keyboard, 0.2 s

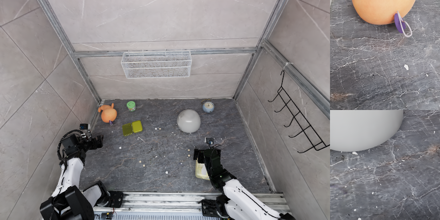R 199 776 360, 1 50 87, 100 3 -3, 94. L -447 734 422, -2 57 82, 100 -2 3, 94. Camera 876, -3 76 65, 100 4 0

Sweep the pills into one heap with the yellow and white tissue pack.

R> a3 s14 k1 e1 L> a10 r9 s10 k1 e1
